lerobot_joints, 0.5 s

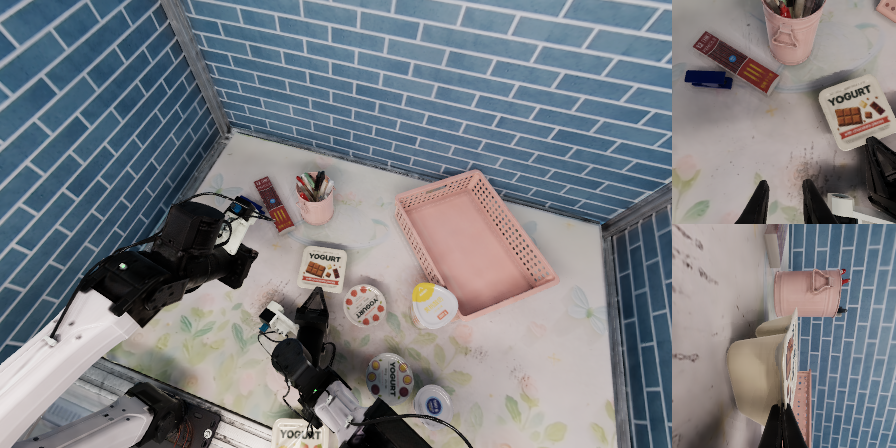R joints 67 133 63 52 54 -77, 327 101 46, 96 19 -19, 18 5 98, 2. L joints -10 72 59 -41 0 0, 326 245 177, 57 -10 -81, -18 -98 0, 26. Camera 153 -2 752, 45 15 -88, 32 -95 0
{"right_j1.pos": 67.0, "right_j2.pos": 132.7, "right_j3.pos": 63.0, "right_j4.pos": 52.5, "right_j5.pos": 53.9, "right_j6.pos": -76.7, "right_grip.pos": 2, "left_j1.pos": -9.6, "left_j2.pos": 71.7, "left_j3.pos": 59.0, "left_j4.pos": -41.4, "left_j5.pos": 0.1, "left_j6.pos": 0.0, "left_grip.pos": 29}

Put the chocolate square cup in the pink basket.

{"right_j1.pos": 55.8, "right_j2.pos": 105.3, "right_j3.pos": 54.7, "right_j4.pos": 34.6, "right_j5.pos": 34.5, "right_j6.pos": -82.2, "right_grip.pos": 0, "left_j1.pos": -9.3, "left_j2.pos": 71.5, "left_j3.pos": 58.9, "left_j4.pos": -41.9, "left_j5.pos": 3.7, "left_j6.pos": 0.8, "left_grip.pos": 29}
